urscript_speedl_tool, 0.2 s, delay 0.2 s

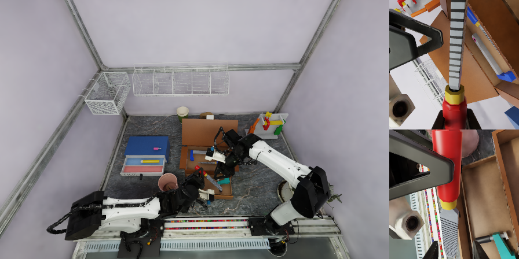R 96 713 306, -59 76 -28, 19 47 86, 34. L 17 698 317, 40 24 88, -55 84 2, 20. Camera 888, -1 77 63, 100 1 0

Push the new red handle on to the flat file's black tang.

speedl(in_tool([0.004, -0.002, -0.004, 0.00, 0.00, 0.00]), a=5) # right
rq_move(161) # right
speedl(in_tool([0.000, 0.000, 0.000, 0.00, 0.00, 0.00]), a=5) # left
rq_move(255) # left
